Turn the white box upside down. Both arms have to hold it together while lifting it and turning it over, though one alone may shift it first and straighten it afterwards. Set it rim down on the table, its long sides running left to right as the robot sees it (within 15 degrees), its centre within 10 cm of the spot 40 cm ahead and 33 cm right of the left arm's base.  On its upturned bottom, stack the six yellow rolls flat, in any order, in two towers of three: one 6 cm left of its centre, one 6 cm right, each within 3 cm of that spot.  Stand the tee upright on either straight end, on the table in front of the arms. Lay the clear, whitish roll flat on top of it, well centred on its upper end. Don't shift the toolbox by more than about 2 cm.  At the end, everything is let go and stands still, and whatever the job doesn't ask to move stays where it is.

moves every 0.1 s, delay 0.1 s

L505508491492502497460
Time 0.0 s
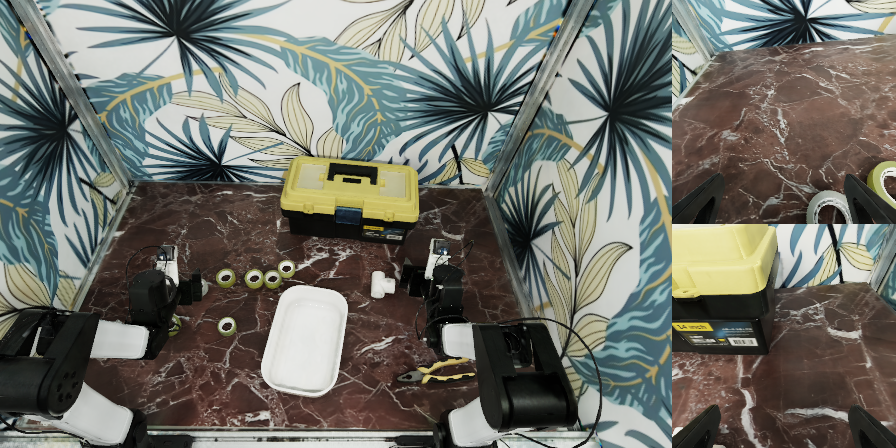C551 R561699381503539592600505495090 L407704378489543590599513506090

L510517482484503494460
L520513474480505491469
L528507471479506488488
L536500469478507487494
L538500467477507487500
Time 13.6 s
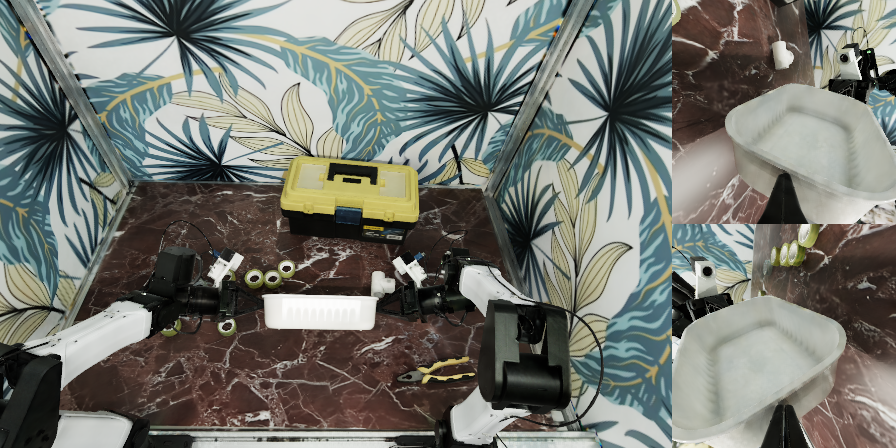C551 R526690344408540503540591509000 L466688346591540515542410486000

R493487494444518508500 L517492486447492489500
R493489494445518507500 L516494486449491491500
R493491495446518506500 L515495487449491492500
R494494496449519502500 L515498487452491496500
R494497497451519498500 L515500488454490499500
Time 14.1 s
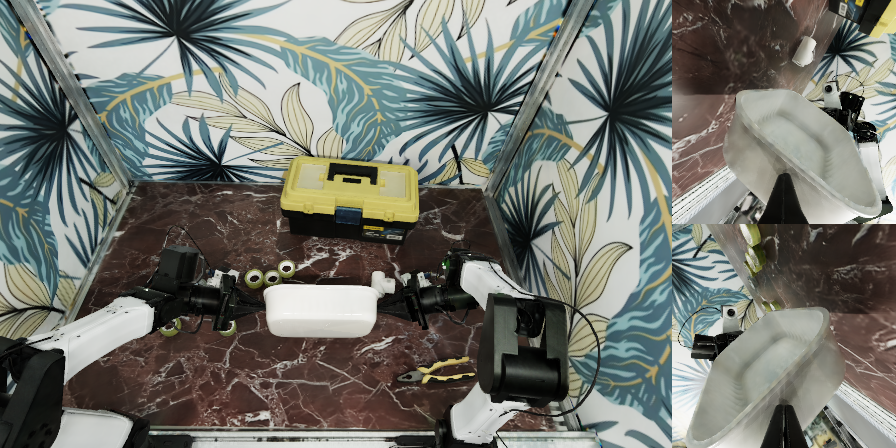C551 R526689343408539502533580451000 L467688344591541511532416544000

R493503498455518493500 L516505490458490504500
R492507499460518489500 L516511492461489509500
R490512499466517486500 L515519496465488513500
R489515498470516484500 L515525496468487516500
R488519497476514483500 L515530496473488517500
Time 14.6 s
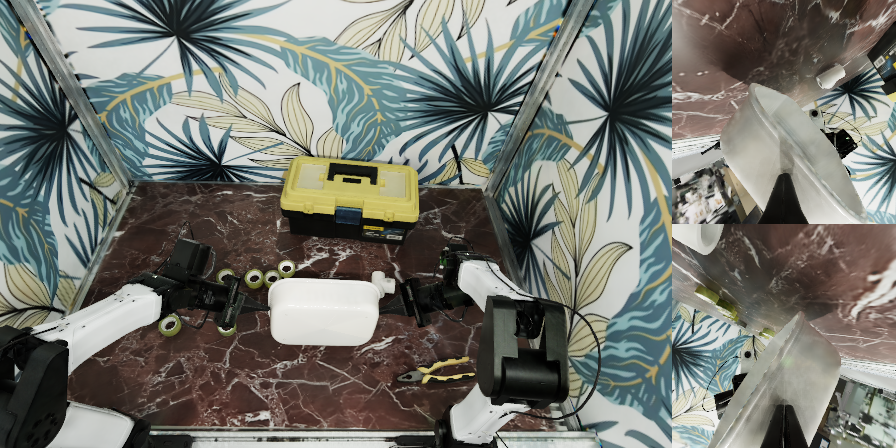C551 R527694345417556501523536409000 L469691343584554506523455586000

R487523496479513482500 L515532497477489518500
R486524495487507483500 L515530499486494518500
R487527495494502483500 L517529500493500517500
R486527493497498485500 L520527498498504514500
R484526491498497487500 L521528496499505512500
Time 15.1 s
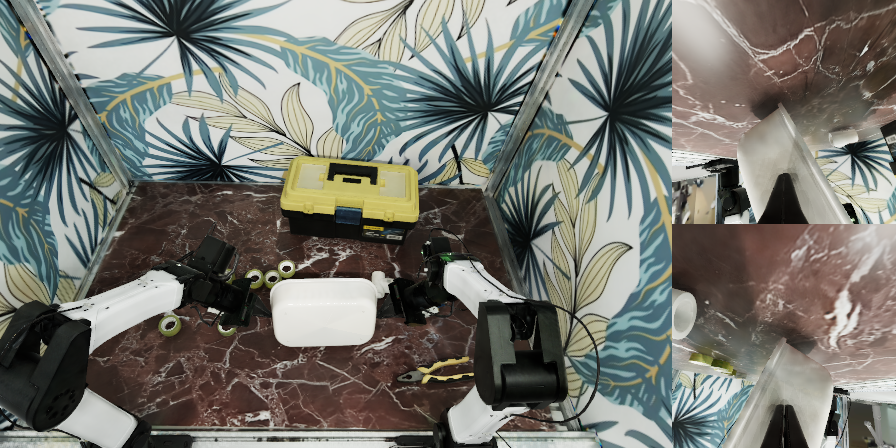C551 R528704346436577500517514402000 L468702344565576503517481597000

R483521488497496493500 L522522494499506507500
R482516487497496498500 L522515495499506502500
R491514489496497498500 L511513494498505503500
R500514490497498496500 L500514492497503506500
R511506494498498497500 L490507494498502504500
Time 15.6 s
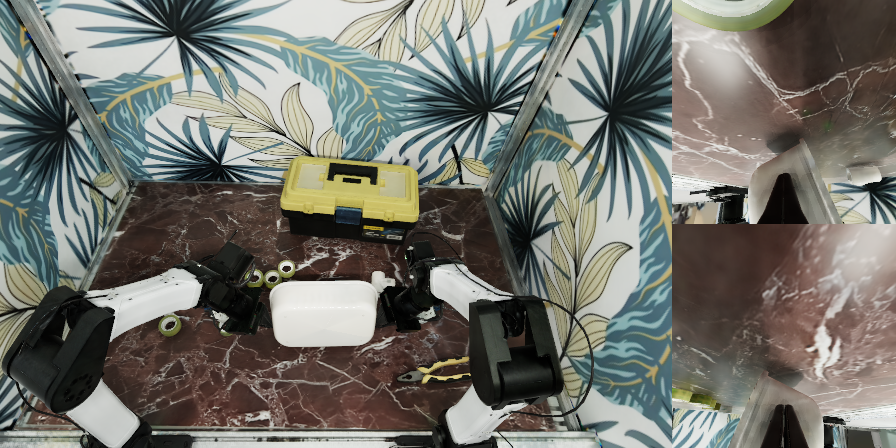C551 R527711344449586496521508402000 L468710342552585499521489597000

R521501495 L480502495499502503500
R519500497 L482502495499502502500
R514500497 L486502493499502502500
R505500497 L493505489498503502500
R503500498 L495507488497503502500
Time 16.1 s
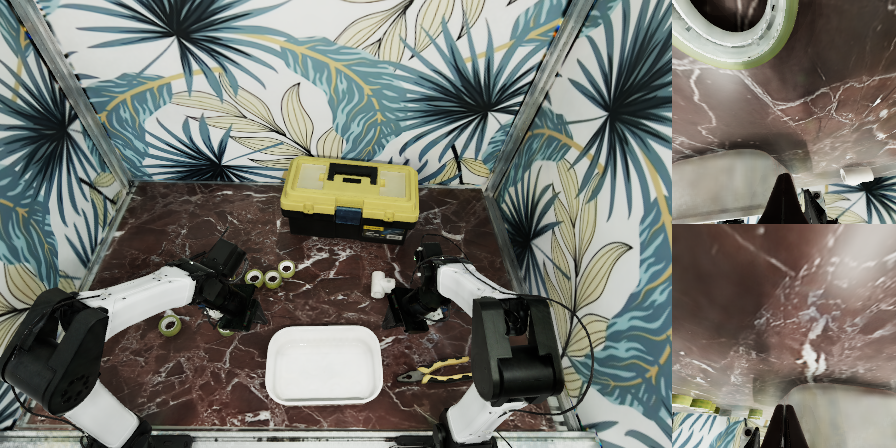C551 R532711343450586495521507402000 L464709344552586501520487597000

R502500499 L496508488496503502500
R502500499 L496508488496503502500
R502501499 L496507489497502502500
R502501499 L497506492498501502500
R502501500 L498503496
